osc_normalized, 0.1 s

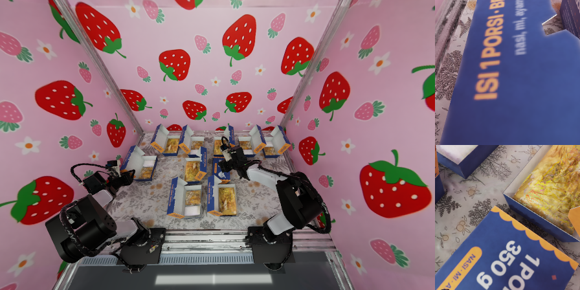R 369 -99 111, 61 41 -68, 56 -83 -1, 75. L 301 454 111, 87 -3 -50, 6 -98 17, 43. Camera -73 -51 800, 64 -1 -77, -1 -100 0

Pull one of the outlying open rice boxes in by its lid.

[-0.039, -0.001, -0.009, -0.031, 0.027, 0.075, 0.24, -0.001, 0.001, -0.007, -0.015, 0.004, 0.002, -0.55]
